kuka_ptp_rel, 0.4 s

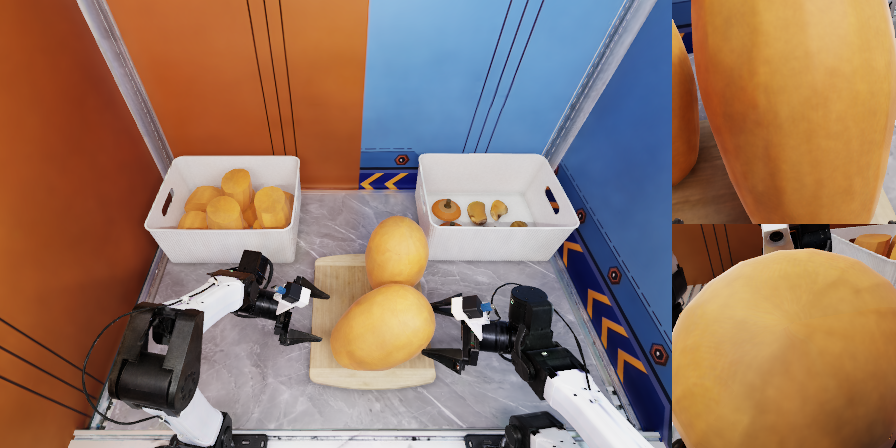R joints 7 49 22 -2 -68 -25, 188 -125 180, 21 96 -19, 98 -22 -3, 93. L joints -9 93 50 -37 76 86, 238 97 134, -13 -96 -24, -98 16 -12, 93. Camera -129 57 873, 65 1 -76, 0 -100 -1

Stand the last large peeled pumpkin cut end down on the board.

R: PTP_REL {A1 2.28, A2 0.19, A3 -1.31, A4 5.79, A5 2.61, A6 4.56}
L: PTP_REL {A1 -4.91, A2 -0.30, A3 9.38, A4 -4.05, A5 0.13, A6 -3.19}
L: GRIP(92.8)
